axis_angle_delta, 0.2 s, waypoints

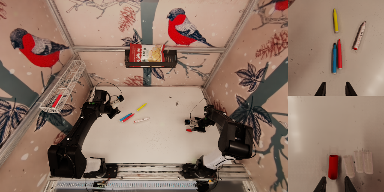R 271 -324 45, 8 32 -94, 100 -7 7, 27. L 331 221 196, 44 -39 -81, -77 -63 -11, 27. Camera -100 46 874, 64 0 -77, 0 -100 1

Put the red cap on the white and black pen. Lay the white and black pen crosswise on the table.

right position: 0.0 0.0 0.0; gripper: 2.7
left position: 1.4 -3.8 -0.9; rotation: -0.55 -0.47 -0.69 8.4; gripper: 2.7
